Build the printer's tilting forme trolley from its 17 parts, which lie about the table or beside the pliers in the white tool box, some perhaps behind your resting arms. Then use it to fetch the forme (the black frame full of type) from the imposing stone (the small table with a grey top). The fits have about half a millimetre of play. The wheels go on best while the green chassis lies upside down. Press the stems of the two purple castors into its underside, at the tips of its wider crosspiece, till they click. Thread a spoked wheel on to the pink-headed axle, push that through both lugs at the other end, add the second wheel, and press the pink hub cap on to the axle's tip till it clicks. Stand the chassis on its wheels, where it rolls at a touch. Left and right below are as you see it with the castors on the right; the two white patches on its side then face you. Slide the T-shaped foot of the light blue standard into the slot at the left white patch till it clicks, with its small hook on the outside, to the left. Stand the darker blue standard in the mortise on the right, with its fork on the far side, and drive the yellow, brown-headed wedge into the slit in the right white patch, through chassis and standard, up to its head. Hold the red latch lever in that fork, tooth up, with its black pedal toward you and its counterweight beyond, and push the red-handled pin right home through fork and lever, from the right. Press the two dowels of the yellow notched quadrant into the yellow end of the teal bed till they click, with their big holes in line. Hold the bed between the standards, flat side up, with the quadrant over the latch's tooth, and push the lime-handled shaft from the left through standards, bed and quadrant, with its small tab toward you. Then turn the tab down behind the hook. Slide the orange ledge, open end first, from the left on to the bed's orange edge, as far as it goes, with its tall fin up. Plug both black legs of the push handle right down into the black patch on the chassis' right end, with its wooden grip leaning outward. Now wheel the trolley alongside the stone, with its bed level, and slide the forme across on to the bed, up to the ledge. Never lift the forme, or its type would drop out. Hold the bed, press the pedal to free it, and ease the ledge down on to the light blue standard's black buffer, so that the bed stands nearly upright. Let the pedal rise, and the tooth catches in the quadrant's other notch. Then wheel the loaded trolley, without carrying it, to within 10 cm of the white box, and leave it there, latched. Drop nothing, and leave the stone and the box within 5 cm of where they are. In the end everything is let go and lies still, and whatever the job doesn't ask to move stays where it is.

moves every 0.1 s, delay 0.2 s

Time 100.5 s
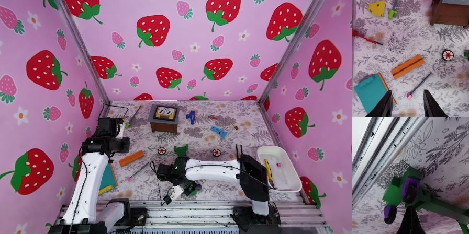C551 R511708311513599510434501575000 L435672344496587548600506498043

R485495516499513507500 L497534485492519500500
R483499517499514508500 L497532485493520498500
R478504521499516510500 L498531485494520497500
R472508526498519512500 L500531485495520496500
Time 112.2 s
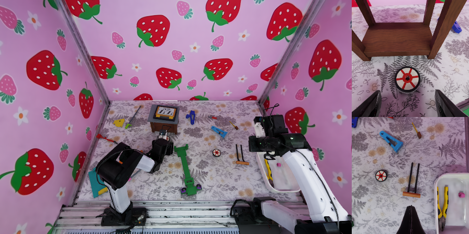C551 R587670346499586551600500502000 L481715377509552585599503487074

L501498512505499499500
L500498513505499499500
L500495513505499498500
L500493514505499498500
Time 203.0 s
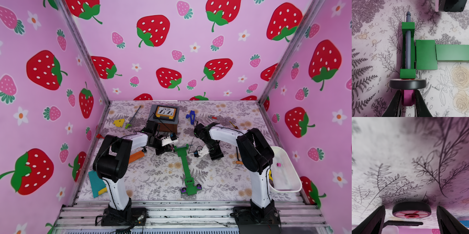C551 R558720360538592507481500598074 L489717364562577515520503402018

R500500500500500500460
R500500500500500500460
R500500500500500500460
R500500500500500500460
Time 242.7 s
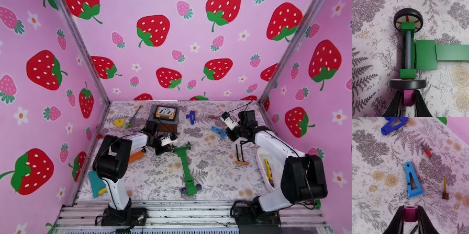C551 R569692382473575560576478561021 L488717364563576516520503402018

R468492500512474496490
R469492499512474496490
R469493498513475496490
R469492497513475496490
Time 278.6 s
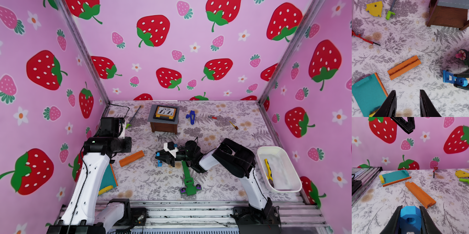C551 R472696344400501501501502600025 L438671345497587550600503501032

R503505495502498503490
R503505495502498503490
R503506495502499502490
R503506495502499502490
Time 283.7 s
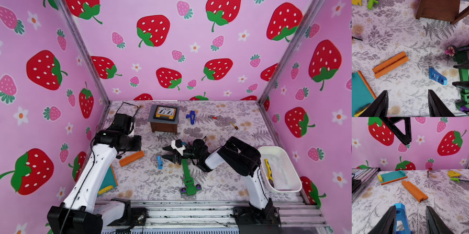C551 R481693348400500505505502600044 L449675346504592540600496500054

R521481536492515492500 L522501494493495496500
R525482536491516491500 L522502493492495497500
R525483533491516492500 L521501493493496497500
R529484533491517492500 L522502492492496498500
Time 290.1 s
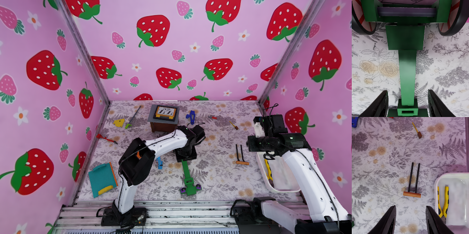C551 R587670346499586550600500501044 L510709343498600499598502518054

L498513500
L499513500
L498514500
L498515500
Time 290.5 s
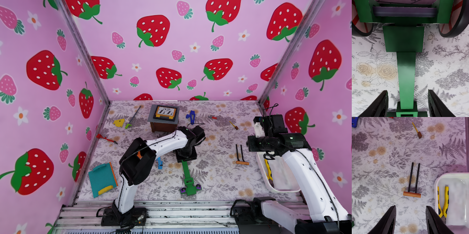C551 R587670346499586550600500501044 L510711343498600500598502518054

L498513500
L499513500
L499513501
L499515500
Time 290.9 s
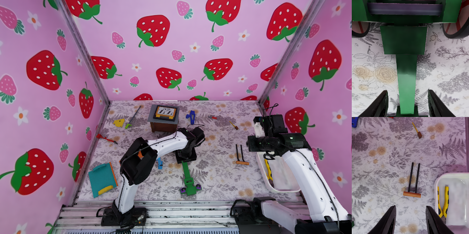C551 R587670346499586550600500501044 L510713343498600499598502518054

L498516500
L498513500
L498513500
L499513501
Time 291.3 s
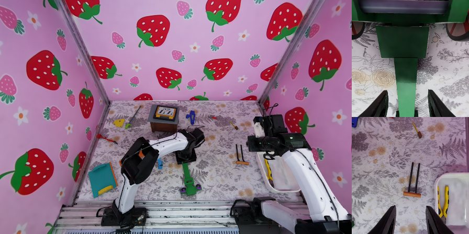C551 R587670346499586550600500501044 L510716343498600499598502518054

L498515500
L498516500
L498513500
L498509500
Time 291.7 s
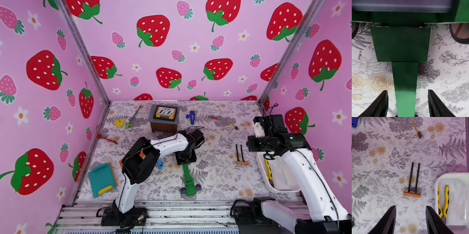C551 R587670346499586550600500501044 L510719343498600499598502518054

L498506500
L498506500
L497506499
L497506499
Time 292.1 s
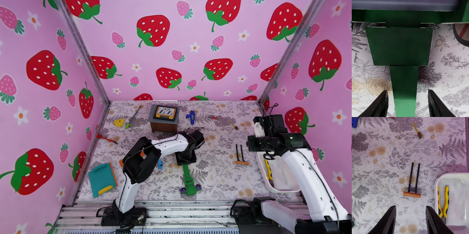C551 R587670346499586550600500501044 L511720343498600500598502518054

L497505499
L499502501
hold
hold
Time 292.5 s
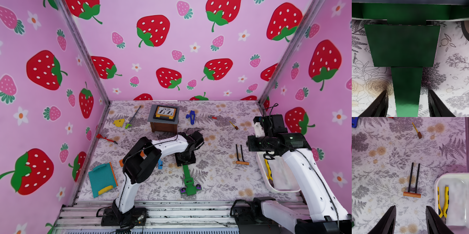C551 R587670346499586550600500501044 L510721342498600499598502518054

L499500500500500501460
L499500500500500501460
L499500500500500501465
L500500500500500501473
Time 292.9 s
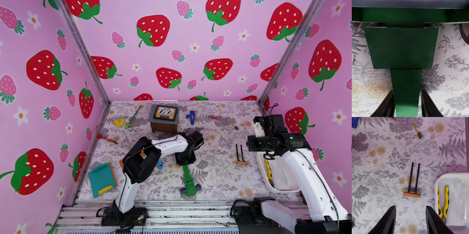C551 R587670346499586550600500501044 L510721343498600500598502518028

L500500500500500500473
L500500500500500500473
R491501510504502506510 L500488500
R482502520507503513510 L500477500
R473502528510505519505 L503467504502497495490
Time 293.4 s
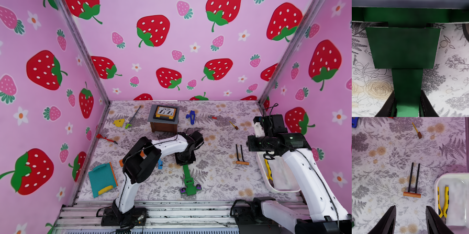C551 R587670347499586551600501501046 L510721343498600500598502518028

R467506531510505523500 L506459510505494489490
R463505531509504526500 L511452516508491481490
R461502531509503527500 L514443521511488475490
R460498529509502528500 L517439522512487471490
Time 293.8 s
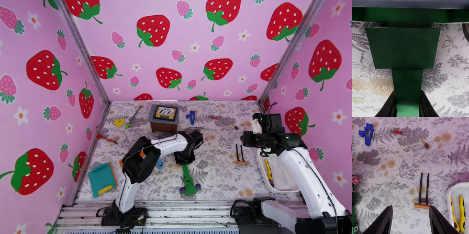C551 R581669354489580559599516497053 L509719343498600499598502519028

R459497526509501529500 L519440521513488470490
R459495523508500530500 L520440520513489469490
R458494521507499530500 L520438520513489468490
R457492518505498530500 L520433522514490466490
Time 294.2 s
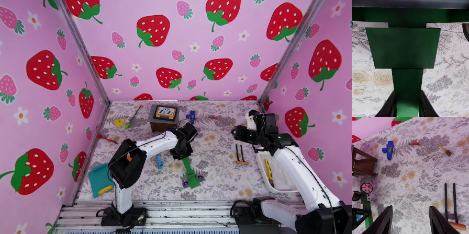C551 R571669363472570566592540496053 L509708348516598508594482530028

R457491515505497530500 L520428523516490465490
R458490511504495530500 L518423522517491464490
R459489508503494530500 L518419521518493463490
R469491505502495522500 L519431517516496470490
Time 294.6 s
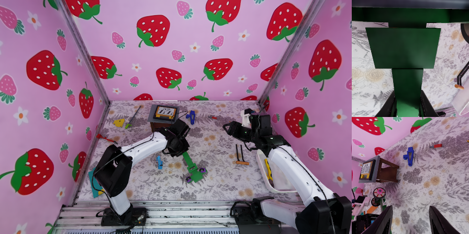C551 R560667368455556569578563499053 L509698351535592518584461539028

R469491501501493521500 L518428516517497470490
R468490498501492522500 L516424515518497468490
R473495496500492518500 L514430513517498471490
R472495493499491519500 L511420513519498469490
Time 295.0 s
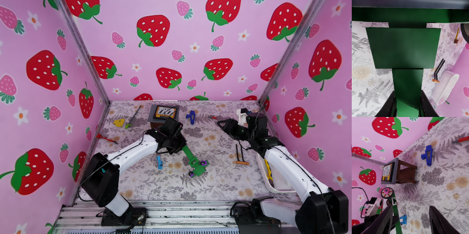C551 R551664371440541568559580503053 L509688354551582528571442541028

R479496494499493514500 L515428513518500474490
R475495492499491516500 L513421511520500471490
R481498493499493512500 L513429510518501475490
R484500493499494509500 L512434509517501477490
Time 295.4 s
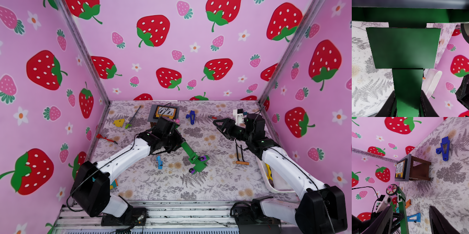C551 R546662370432533565548588506053 L507680355559574534562432541028

R481498489498492512500 L511426509520501474490
R474496485497488517500 L509418509524501469490
R477499486497489514500 L509421508523501471490
R484500489498492510500 L512425509521502475490
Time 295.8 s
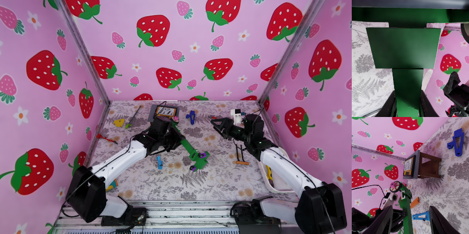C551 R542660369425526561538592507053 L507676356565566538553425539028

R483496485498490511500 L513420510524503473490
R486498486498491509500 L512427508523504476490
R480499480496488513500 L508420508526503472490
R484500484497490510500 L508422506524503475490
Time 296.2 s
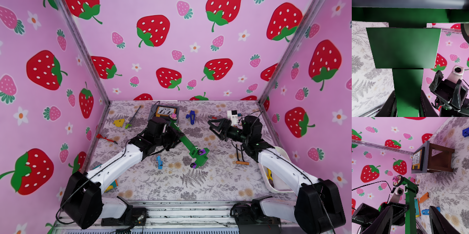C551 R538659367419518555527596507053 L507671357571556543544417536028

R487502487498492507500 L509424504523503477490
R492501492499495504500 L509427502522504481490
R489501485498492506500 L513435509525504477490
R485502480496489508500 L515442514527504475490
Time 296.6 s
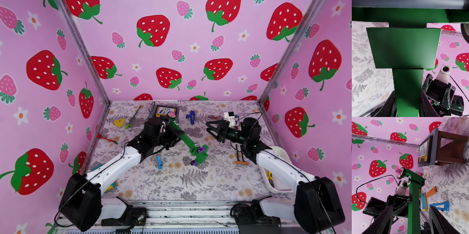C551 R535658364414512549518598506053 L507668358575548546536412533028

R483503476495487510500 L516446518527504473490
R486503481496489508500 L515444516525504476490
R489501482497490507500 L513438512526504477490
R490500482498491506500 L511432507527504478490
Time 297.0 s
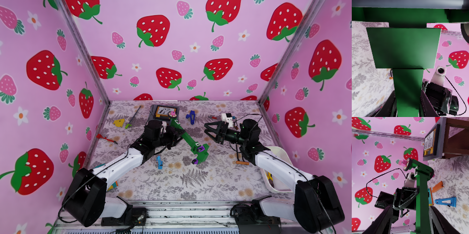C551 R532657361410508543511599505053 L509671362578539548528408528028

R490502481498491505500 L510434505527504478490
R491504481497491504500 L508439504525504480490
R492504483497491504500 L507443503524504481490
R492504483497492504500 L506443503523504482490
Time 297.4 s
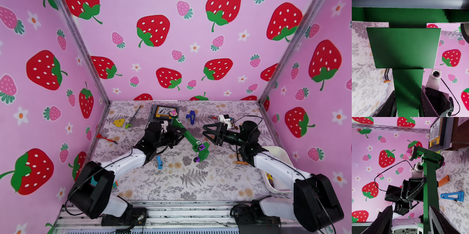C551 R530656357407503536505600503053 L510671364581529550521405522028

R492505483497492504500 L506442503524504482490
R493505485497493503500 L506440502523504483490
R495505489498495502500 L505439500522503484490
R496506491499496501500 L504438498521503485490
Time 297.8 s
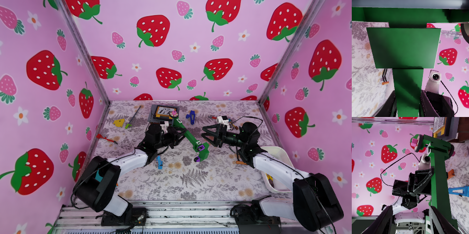C551 R528655354405500531501600502053 L511673366583524550516403519028

R496507492499497500500 L503439498520503486490
R496508493498497500500 L503441497520503487490
R497508493498497500500 L503443497519503487490
R498507494 L502445498518502488490
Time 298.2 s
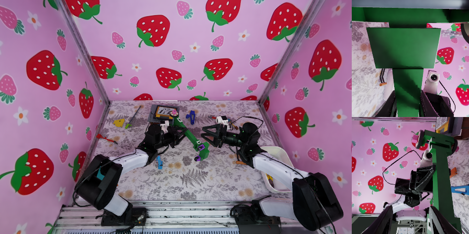C551 R528655354404499529499600502053 L512671366584521551514402517028

R499504496 L501449498517501489490
R499501498 L500454499516501490490
L500461500514500492490
L500472501511500494490
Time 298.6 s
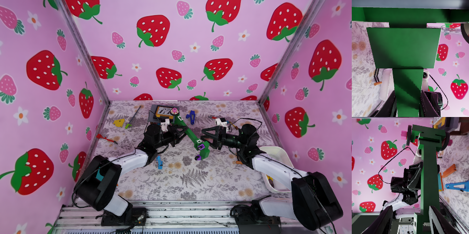C551 R527657352404499527499600500053 L512666365586514550509401511028

L500481503507499496490
L500487503505499498490
L500492503503499499490
L499496503
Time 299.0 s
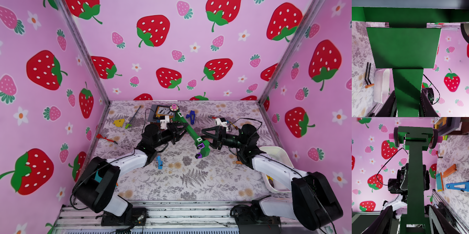C551 R527657352404499527499600500053 L512659365587505550504400503028

L499499502
hold
hold
hold
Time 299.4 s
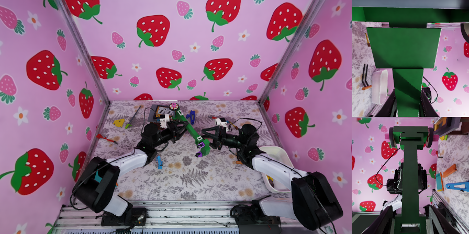C551 R527657352404499527499600500053 L512657365587503550503400500028

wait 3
L500502500
hold
hold
L500502500
R497500501
R494500502
R492499503
R491497504
R495494505
R494492507503502500500
R494490508503503501500
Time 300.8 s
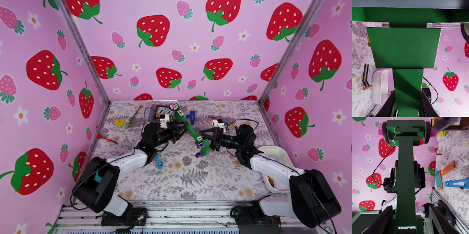C551 R525659351403501524500600498053 L512657365587503550503400501028

R492489508503502501500
R491489509503502501500
R494487509504503501500
R494487509504503501500
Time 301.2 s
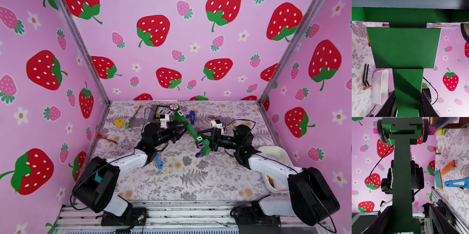C551 R522660351403502524501600496053 L512658365587503550503400501028

R493487509504503501500
R492487509504502501500
R490487508504502501500
R493488506504502501500
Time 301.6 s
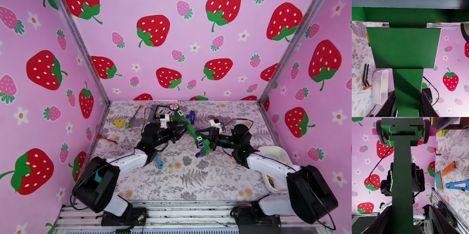C551 R521660352403502525501600497053 L513657365587503550503400501028

R492488506504501502500
R491488506504501502500
R489487506504500502500
R489486505504500502500
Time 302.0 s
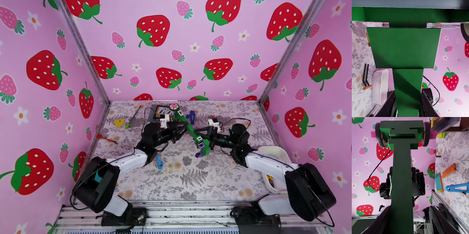C551 R519660353404502527501600496053 L513657365587503550503400501028

R491486503504500502500
R493486502505500502500
R495486501505499502500
R495486500505499502500
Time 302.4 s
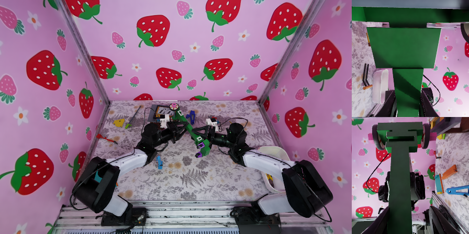C551 R517660355404502528501600496053 L513657365587503550503400501028

R496486500504499502500
R496486500504499502500
R496487500504499501500
R497491499503499501500
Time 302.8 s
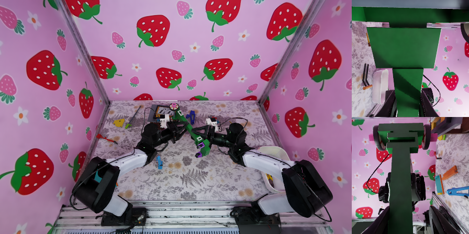C551 R516660355404502528501600497053 L512657365587503550503400500028

R499495499
R503499501
R503500502 L502501498
R503500503 L502501498
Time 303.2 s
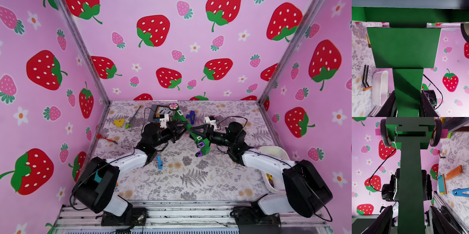C551 R515657354403500526499600500053 L512657366586503551503400500028

R503500502 L502501498
R503500502
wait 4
R500501500500500500460
R500501500500500500460
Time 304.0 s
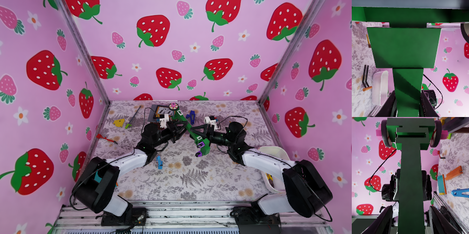C551 R515657354404500526500600500053 L512657366586503551503400500028

R500500499500500500460
R500500500500500500460
R500500500500500500460
hold
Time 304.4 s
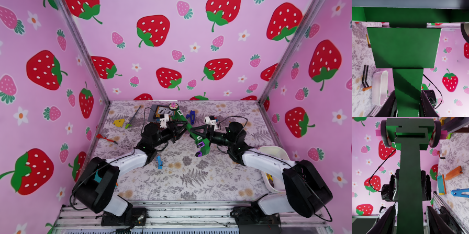C551 R515657354404500526500600500045 L512657366586503551503400500028

R500500500500500500514
R500500500500500500509
R500500500500500500508
hold
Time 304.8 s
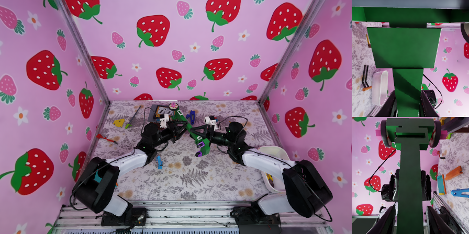C551 R515657354404500526500600500050 L512657366586503551503400500028

R509500498
R517500496
R516501495
R515505492
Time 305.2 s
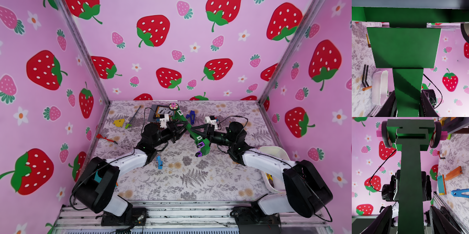C551 R517656355404499528499600501054 L512657366586503551503400500028

R512509491497498499500
R513511491497498498500
R509510493497498498500
R508509494497498498500
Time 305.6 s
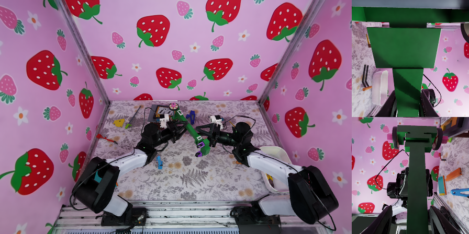C551 R522654354404498528498600503054 L512657366586503551503400500028

R507510494496498498500
R508511494496498499500
R508511493496498499500
R508511493497498499500
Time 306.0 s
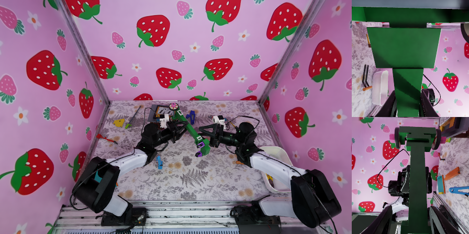C551 R525654353404498528499600503054 L512657366586503551503400500028

R507508494497498499500
R504507495497499499500
R501508495497499499500
R500509496497499499500
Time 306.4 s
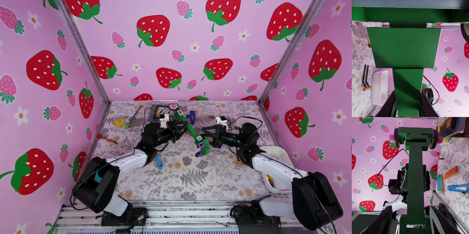C551 R527655353404498527499600503054 L512657366586503551503400500028

R500510496496499499500
R500510497496499499500
R500508497497499499500
R500505498
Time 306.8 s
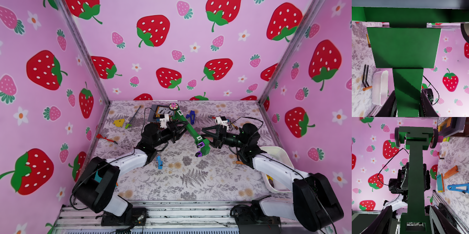C551 R527655352404498527499600502054 L512657366586503551503400500028

R499503499
hold
hold
hold
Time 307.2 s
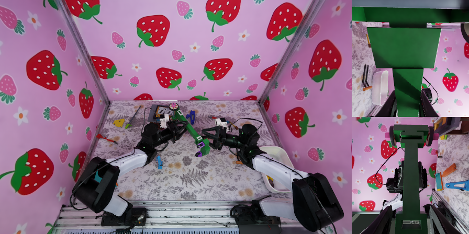C551 R527657351404500527500600500054 L512657366586503551503400500028

R497500502
R494500502
R492500504
R490500505
R490500506
R490498508
R490495509
R489494510502502501500
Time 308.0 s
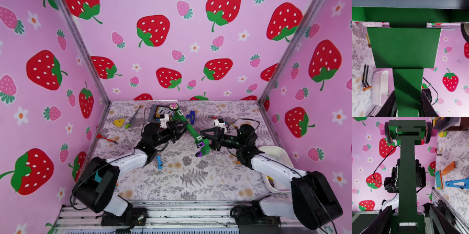C551 R525658351403501525500600498054 L512657366586503551503400500028

R488492511503502501500
R490491511503502502500
R490489510504502502500
R490489510504502502500
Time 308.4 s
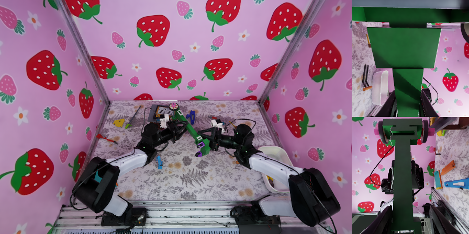C551 R523660351403502525501600497054 L512657366586503551503400500028

R488488510504502502500
R488488510504502502500
R490489509503502502500
R489489508503502502500
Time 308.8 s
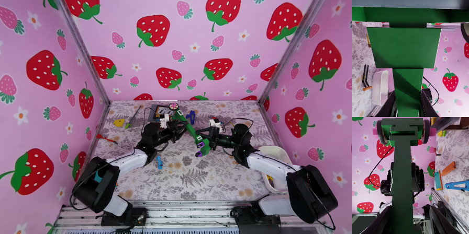C551 R521660352403502525501600497054 L512657366586503551503400500028

R488489508503501502500
R486489508503501502500
R486490508503500502500
R488490506503500502500
